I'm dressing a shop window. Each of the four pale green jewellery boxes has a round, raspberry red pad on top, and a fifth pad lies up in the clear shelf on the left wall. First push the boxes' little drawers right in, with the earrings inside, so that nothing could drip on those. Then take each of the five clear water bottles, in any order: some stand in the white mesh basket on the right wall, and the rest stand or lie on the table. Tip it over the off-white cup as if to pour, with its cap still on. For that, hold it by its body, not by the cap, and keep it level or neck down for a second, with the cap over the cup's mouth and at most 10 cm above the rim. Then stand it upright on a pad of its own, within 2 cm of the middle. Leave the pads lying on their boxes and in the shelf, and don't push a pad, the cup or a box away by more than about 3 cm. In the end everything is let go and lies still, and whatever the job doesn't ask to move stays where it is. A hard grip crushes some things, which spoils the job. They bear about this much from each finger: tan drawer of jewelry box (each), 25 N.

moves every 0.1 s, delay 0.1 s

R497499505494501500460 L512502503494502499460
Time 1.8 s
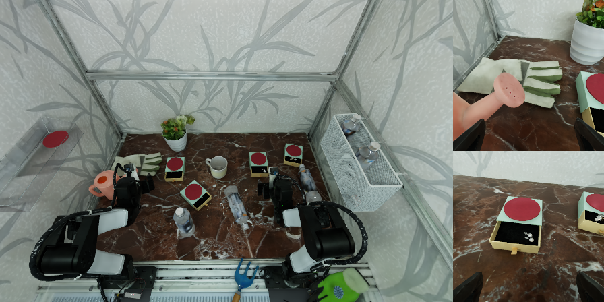C551 R554708373492543590599494511096 L402701373478540589597501524095

R494499510487502501460 L525504505487504497460
R489494516479503501463 L544504508478507496463
R487491517473504502483 L554504508472508494484
R487495510466506501491 L558509500465508495491
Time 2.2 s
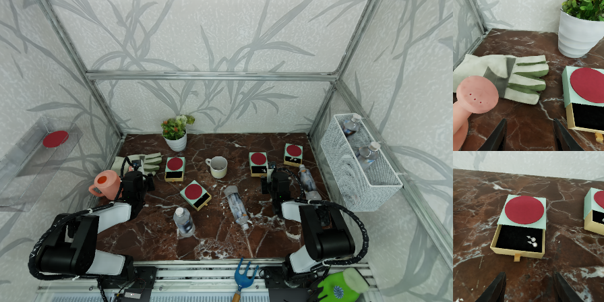C551 R551705380492554584599497511041 L414699378487551585599500514041

R489504501460507500500 L556520491459507496500
R491520491459506499500 L548532482457505497500
R494532483459506499500 L540537476459504498500
R498537478466505498500 L526537474466502499500
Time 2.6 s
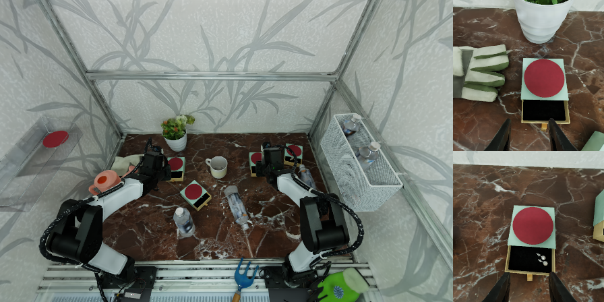C551 R546701387494575566600501507041 L433700381497576565600500505040

R499532480473504498500 L518533476473502499500
R499521483483503499500 L508522481482500500500
R499510489490502499500 L504512487489500500500
R499503493495502500500 L503504492494500500500
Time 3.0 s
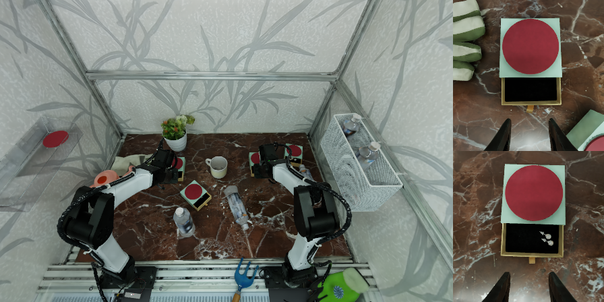C551 R546709382497588548600501504041 L436708376497587549600501504040

R499500498 L503500495497500499500
L503499497
R499498500 L503499498
L503499498
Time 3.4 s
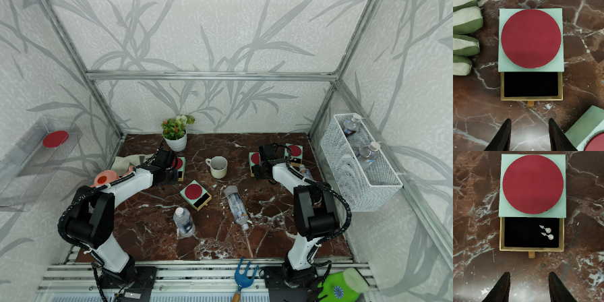C551 R546708382497588547600501503041 L437709375498588547600500504040

L502499499
hold
hold
hold
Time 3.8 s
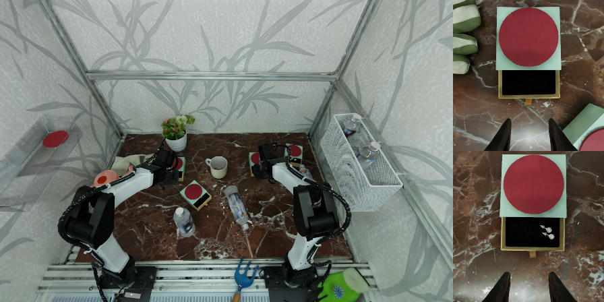C551 R546708381498589546600501503041 L437708375498589546600500504040

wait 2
R500509504 L499509503
R501519507 L499518505500502500500
R501525507 L499525505
R501526507 L498528504
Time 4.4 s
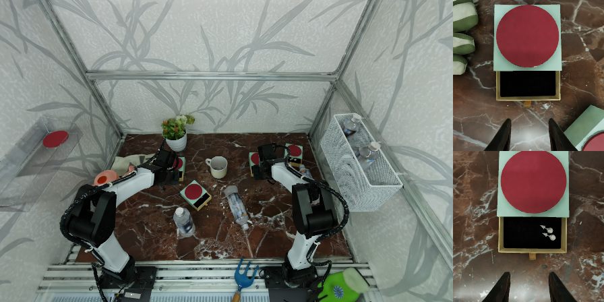C551 R546713382498589545600501503041 L438711376499589546600500504040

R502523507 L497527503
R502521508 L497524505
R502516514 L496517512
R501511518 L495513517
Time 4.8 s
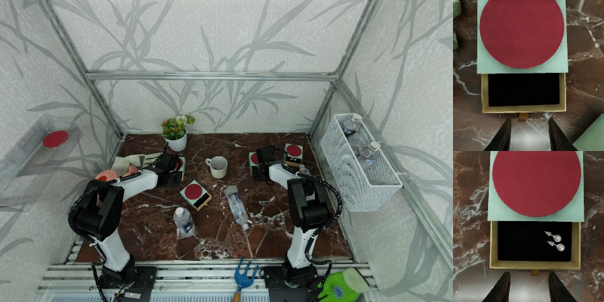C551 R545719384498589545600501503041 L439718377499589545600499503040

R501505523 L494507521
R501498527503499501500 L495500525
R502495524503499501500 L496497524503501500500
R503498514 L495498516
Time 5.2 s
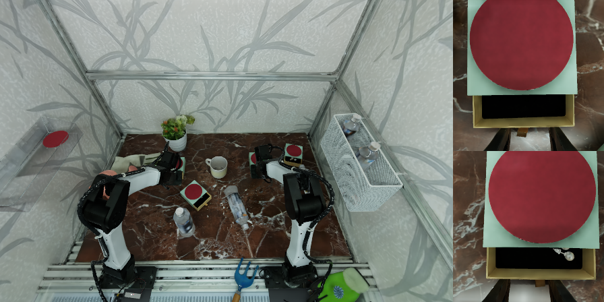C551 R545720392498588547600501502041 L438720383499589546600499503040

R504501509 L495501511
R504503506 L494502509
R504503508 L494502511
R503502508 L494501511
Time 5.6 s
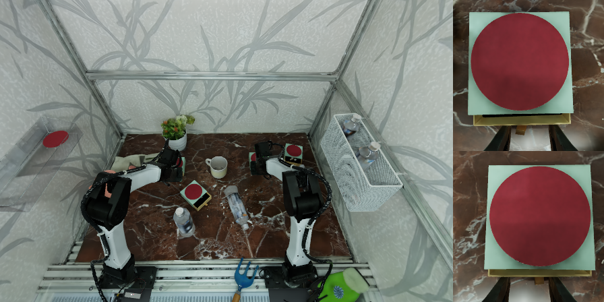C551 R545720395498588547600501502041 L439720386500589546600499503040

R503502508 L494501510
R503502508 L494502509
R504502506 L494502506
R504502503 L494503503
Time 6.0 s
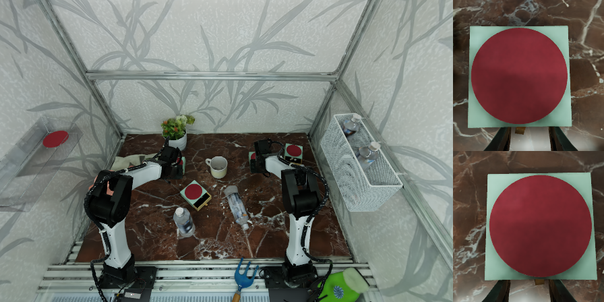C551 R545720398498588547600501502041 L439720389500588547600499503040

R504502501 L494503501
R504502500 L494502501
R504502500 L494503501
R504502500 L494502501
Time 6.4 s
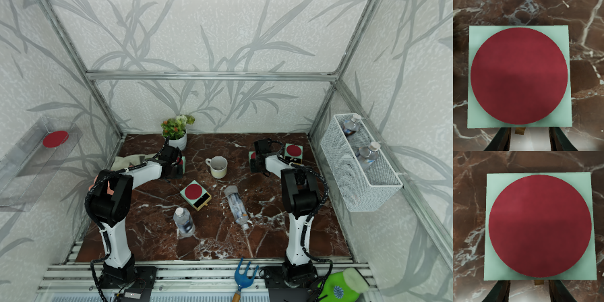C551 R545720398498588547600501502041 L439720389500589547600499502040

R503502500 L494502501
L496502501
L498501501
hold
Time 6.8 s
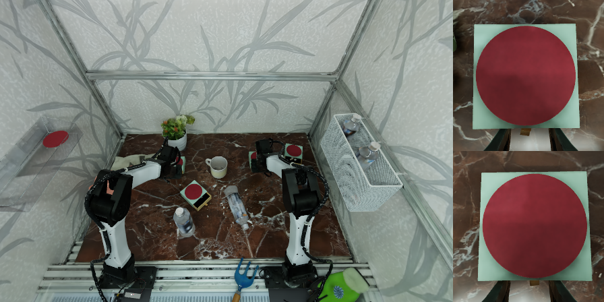C551 R546720398498589546600501503041 L437720389499589546600500502040

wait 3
R500497494 L501495493
R500493488 L501492485
R507479485500502500488 L510473474500495500500
R514462486500503500488 L520453466500491500500
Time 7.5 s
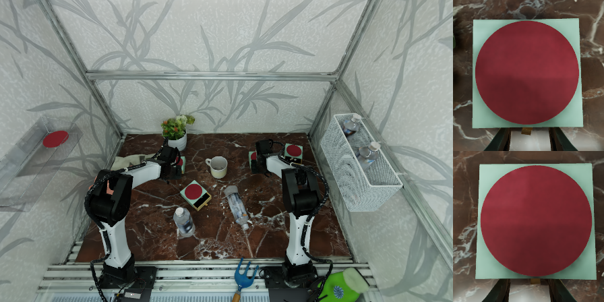C551 R546722395498590544600501503035 L437720387499590544600500502040

R530450495501506500493 L542449459501481500500
R544449501500509500500 L556459453500473500500
R557459505498511500500 L559476446498465500500
R563470504495511500500 L553487440496460501500
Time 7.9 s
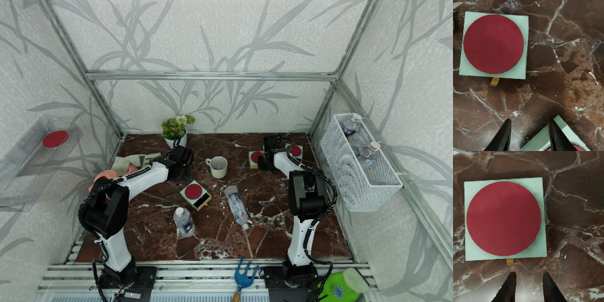C551 R559710397502590544600501494029 L458706375496589546599497515040

R561481501493510501500 L543495437497456503500
R558491501491509501500 L538500433497455505500
R548504497489507502500 L526505435498457506500
R540510496489506502500 L517507439500460507500
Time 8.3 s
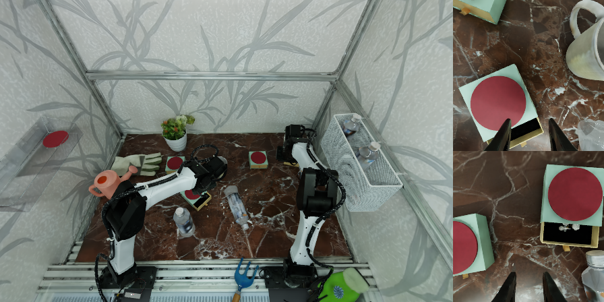C551 R580704401507591541598501481029 L480704358484590540588495547040

R527512494491504502500 L502510454501466508500
R518511495493503501500 L494511465501472508500
R507507495495502501500 L486506479501481508500
R501503497497500501500 L485501487501488507500
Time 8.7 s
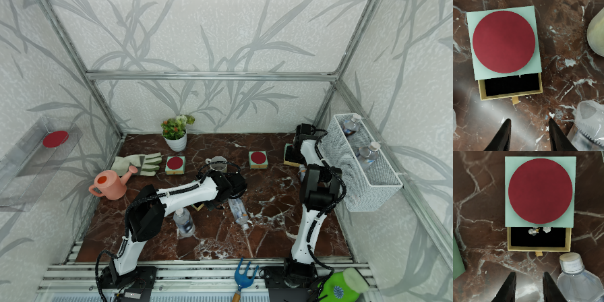C551 R588708400508594534597501476029 L485709347473590533573497568040

R499499497 L485497492502493506500
R499498498 L488496494501496506500
R499498498 L488497494501498506500
R500498499 L488496494501498507500
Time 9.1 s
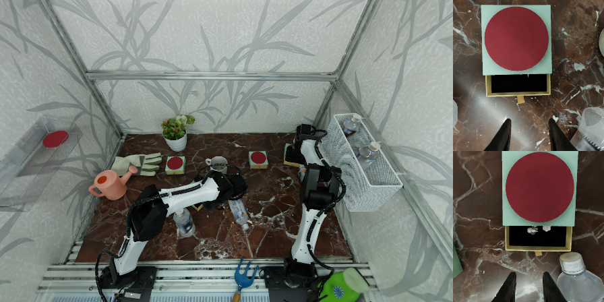C551 R588708400507594533597501476029 L484709346471590532569497572040

R500497499 L490497495500499506500
R500498499 L493498495500500505500
L496499497
L498500499
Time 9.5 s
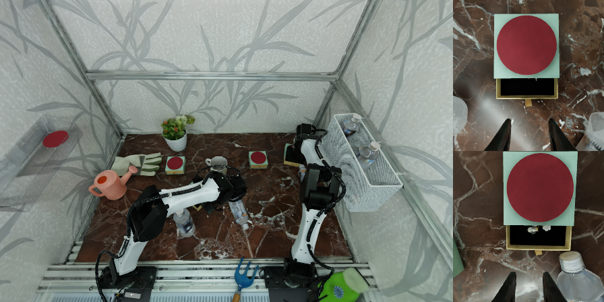C551 R588707400507594533597501476029 L481708345466588532569500573040

hold
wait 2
R502509501 L499509501
R505517501 L498518501
R505524502 L498524502
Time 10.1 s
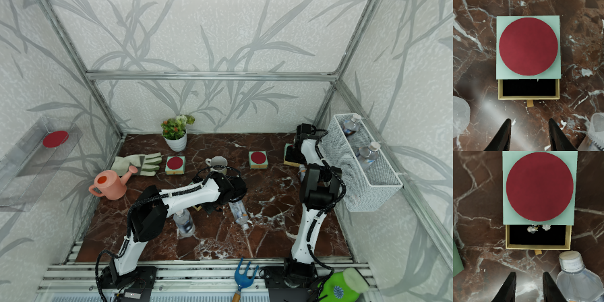C551 R588708400507594533597501476029 L481709345465588532569501573040

R504529503 L498527503
R501529505 L500525506
R500525507 L499524507
R502519513 L496520510
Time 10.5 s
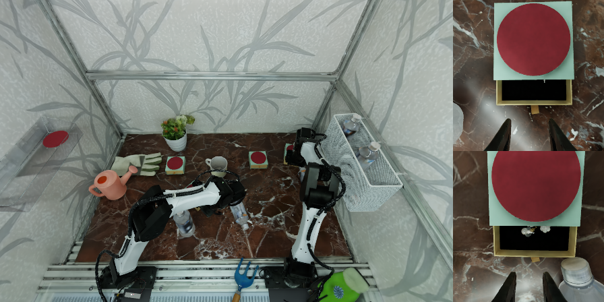C551 R590716399507595531597501476029 L480716344465588532569502573040

R503514517 L493517513
R504509522505500499500 L489513516
R505502524508500498500 L489509517
R505498523509500498500 L489507515
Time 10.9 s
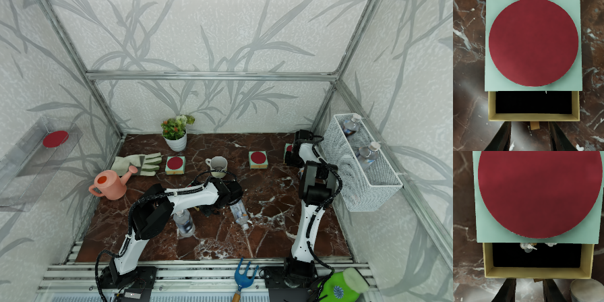C551 R590720403507595532597501476029 L477719347465588531568501573040

R505496523510500498500 L491504513
R505498522509500498500 L492502512
R505498520509500497500 L492501511
R504499519509500497500 L492499511
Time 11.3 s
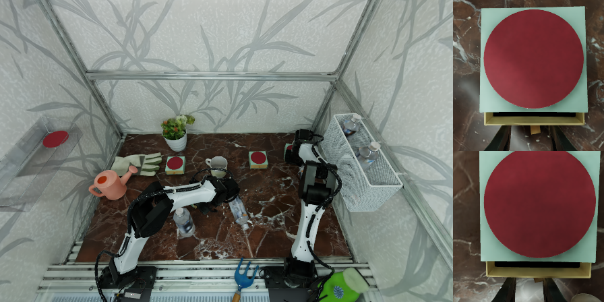C551 R591720407508592538597501476029 L475721350464588531568502573040

R504499519509500497500 L492499511
R504500516508500498500 L493497510
R503503511506500498500 L496497509502501497500
R502505507503500499500 L497496507502501497500
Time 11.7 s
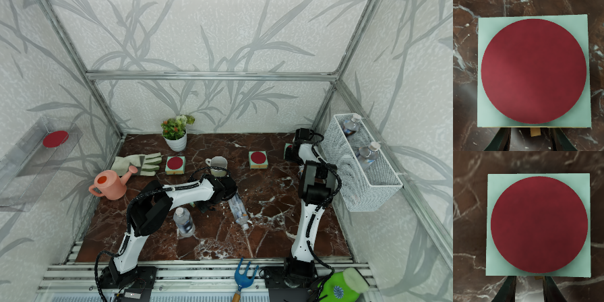C551 R592718411509589544597502476029 L473722351464588531569503573040

R502506504 L498495506502501497500
R502504504 L500493506502500497500
R501504504 L500493506502500497500
R501504503 L500493506502500497500
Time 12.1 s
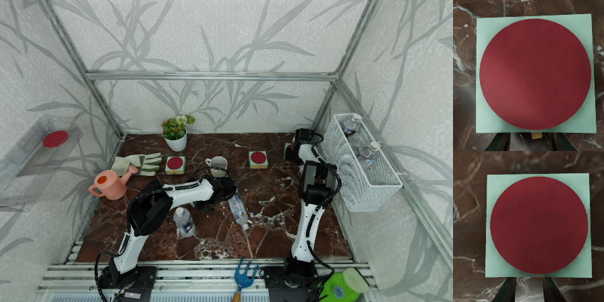C551 R592719411509589545597501477029 L472722351464588531569503573040

R501504502 L500493505502500497500
R500504501 L500494503
R500504499 L500498501
R500504498
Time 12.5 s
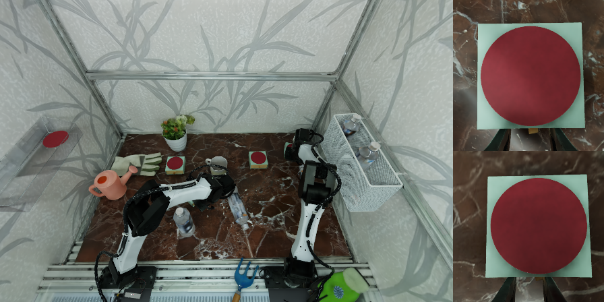C551 R592719412510588546597501477029 L473720353467588533569499573040

R500504498 L500502500
R500504498
R500503497
R500503497
R499503498
R499503498
R499503498 L505498494
R499503498 L511494489
R499503498 L512470493500505500500
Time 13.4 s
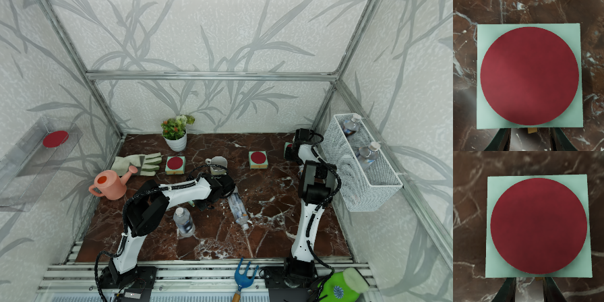C551 R592719413510588546597501477029 L472720353466588532569500573040

R499503498 L512447498502510499500
R499503498 L502436511504522497500
R499503498 L491432521506533496500
R498501494 L482437518508540496540
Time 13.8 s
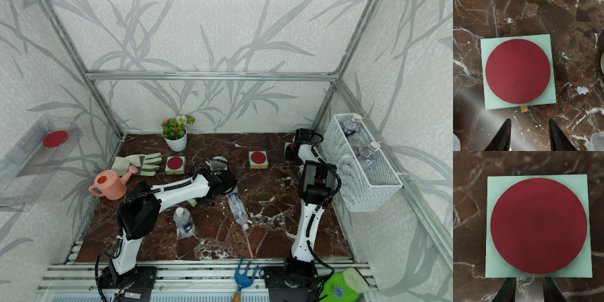C551 R592719413510588546597501477029 L474704354476588540579494561040

R497498490 L478446514509544497540
R496491485 L484453500510547496537
R495483481497499500500 L491452491512549495516
R493468479497498499500 L493451482514549493508
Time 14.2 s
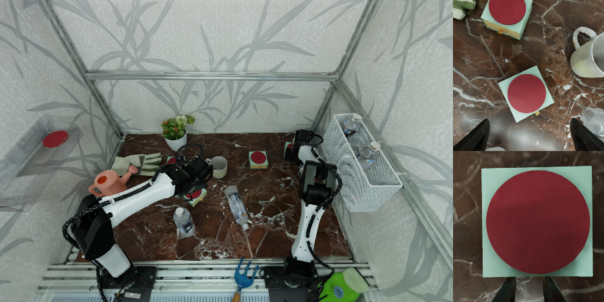C551 R592721409510589544597501476029 L461688355496585552596489526094

R493448481499498498500 L495450477515549493500
R494433482498495495500 L496454470517549493500
R494427478496492492500 L497458464517549493500
R494433474492490490540 L499465458518548493500
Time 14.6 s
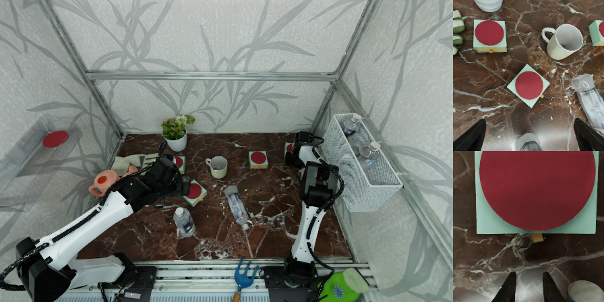C551 R591717401509594533598498479029 L453673345525576560597482484094

R494442469488488490540 L501469455520548492500
R499449465486488490533 L504479452520549492500
R504453462485488490512 L506486449521549492500
R510459465486489491507 L512499449522550492500
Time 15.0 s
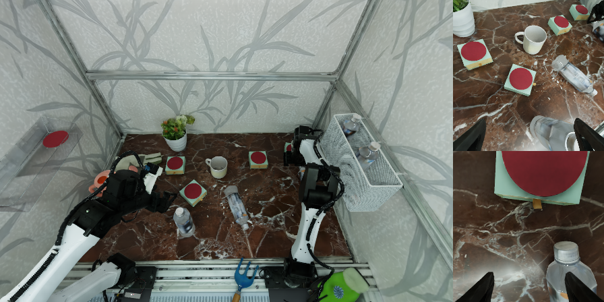C551 R590710392513598517599488492079 L445666332551563559583483447094

R515462469488490492500 L516508449523551492500
R517466476491492493500 L522518457522549492500
R518472480493493494500 L525522465521546491500
R519477485495495495500 L526518474519539491500
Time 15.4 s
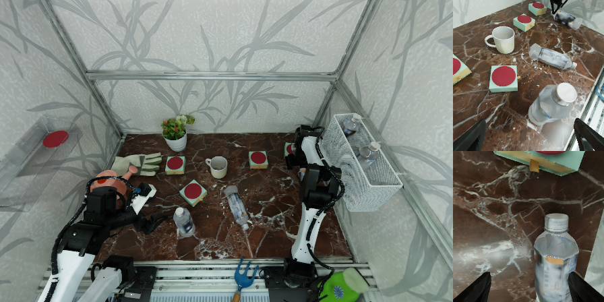C551 R593706384517598505599483503080 L445676321572553544557490419094

R517481489496496496500 L523509481518532491500
R512481495499497497500 L517496490516522492500
R507482499501498497500 L513490496513515493500
R503482501502498498500 L510487498510510493500
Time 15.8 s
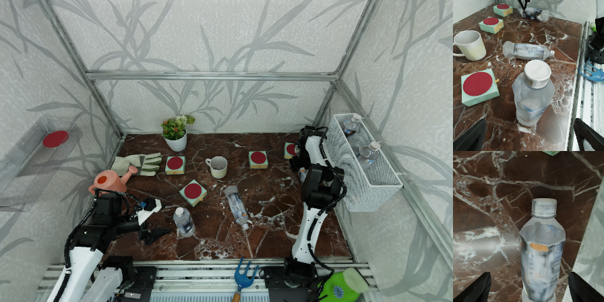C551 R596706381518598499598482507080 L449681316582547532538496408094

R502481502503499498500 L508488499507508494500
R502481503503499498500 L507489499505506494500
R502481503503499498500 L507490499505505495500
R502483503503500498500 L506491499504504495500
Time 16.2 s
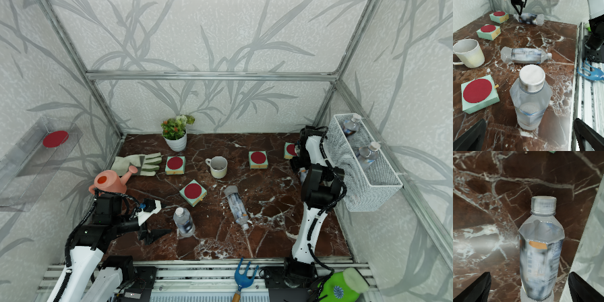C551 R597704381519598500598481508080 L449680316584544531535499406094

R501489501 L505494499502503496500
R500492499 L503496499501502498500
R500493500 L502498499
R500493500
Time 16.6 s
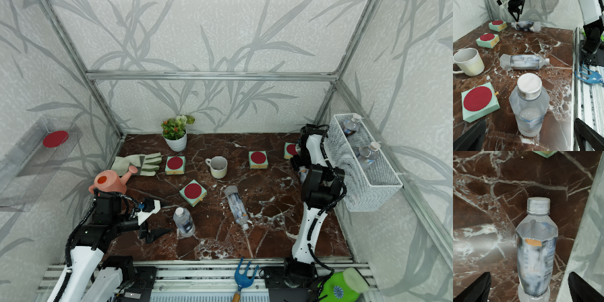C551 R597703381520598500598480508080 L450678316586541530533501405094

R500493501
R500493501
R500494501
R500496501
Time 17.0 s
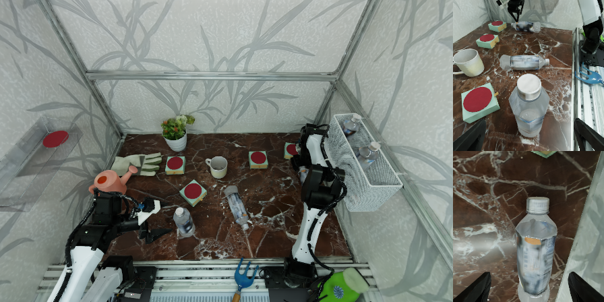C551 R597702381520598501598480508080 L451678316586540530532501405094

R500498501
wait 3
R505511499
R509520498
R512535497
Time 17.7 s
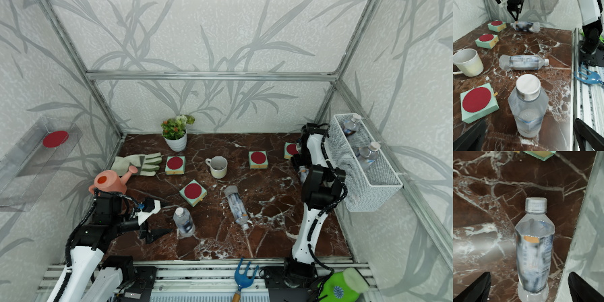C551 R598702381520598501598480507080 L451678316587540530532501405094

R516545498
R515544502
R512542506502498500500
R508536508502498500500
